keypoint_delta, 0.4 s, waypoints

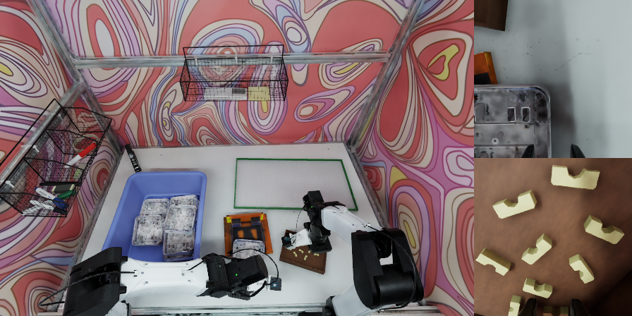R 251 855 337, 9 100 0, -9 1 100, 23. L 19 812 227, 34 89 31, -11 36 -93, 26. Camera 873, -2 75 66, 100 3 0

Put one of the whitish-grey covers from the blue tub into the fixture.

R500500500500500495500500504 L499500503499497511495499502
